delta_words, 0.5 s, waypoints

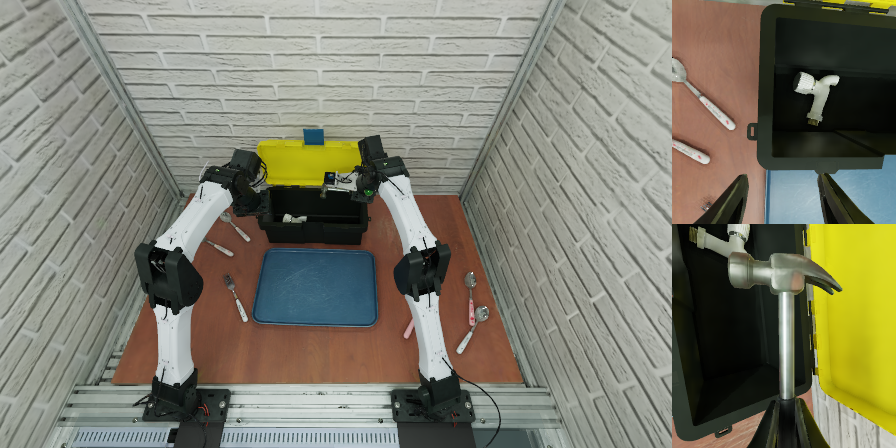R 60 670 670, -29 81 52, 12 -51 85, 14. L -227 703 613, 9 91 41, 99 -10 1, 49. Camera 895, 1 78 62, 100 -1 0

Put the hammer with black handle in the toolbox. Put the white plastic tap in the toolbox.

R left 47 down 16 away 19 tipaway 4 ccw 1 tipleft 1 close 14 L left 99 up 23 near 68 tipaway 4 cw 2 tipright 1 open 32
